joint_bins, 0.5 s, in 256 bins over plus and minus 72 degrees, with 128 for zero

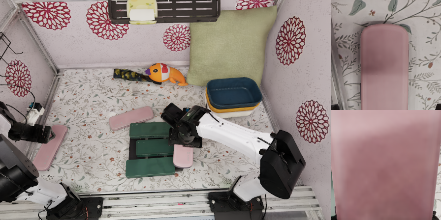R joints 46 85 63 -61 8 53, 209 -118 110, 21 -1 -98, -13 -99 -2, 76. L joints 39 88 62 -50 16 47, 273 467 103, 36 -8 -93, -18 -98 1, 92. Camera -139 -30 838, 57 -2 -82, -4 -100 0

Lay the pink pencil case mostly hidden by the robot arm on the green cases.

131 131 130 126 126 129 94 128 128 128 128 128 128 255
